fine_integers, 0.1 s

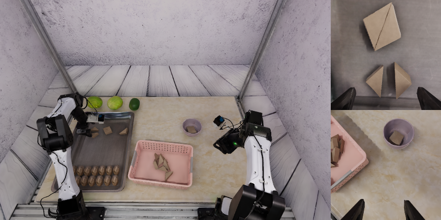R 266 -312 190, 43 37 -82, 64 -77 -1, 54. L 443 379 45, 1 -17 -99, -99 -10 0, 85. Camera -166 -79 887, 67 2 -74, 1 -100 -2
26623,-31190,19037,-26479,-9578,-8221,5447,44306,37928,4521,22410,-20214,1870,8538

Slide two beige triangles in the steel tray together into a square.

26627,-31179,19056,-26489,-9560,-8224,5540,44310,37707,4112,22304,-20169,1820,8593
